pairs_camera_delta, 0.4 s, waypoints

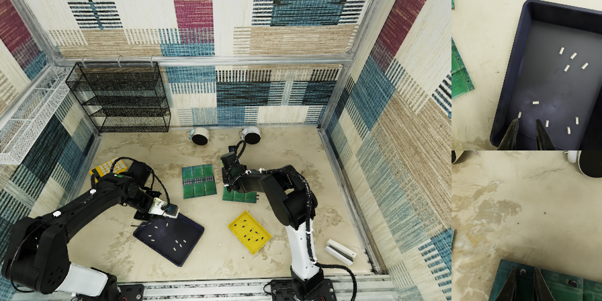R 32 86 1048, -5 -11 99, 99 -11 4, 18. L -225 228 849, 41 56 72, -26 83 -50, 19. Camera 884, -1 -63 -77

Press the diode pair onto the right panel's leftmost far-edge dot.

R: position x=-5 y=-21 z=-34 rotation rx=+2.9 ry=-4.1 rz=-5.5 grip=-1 | L: position x=-10 y=+4 z=+2 rotation rx=+1.4 ry=-3.2 rz=+2.9 grip=-1
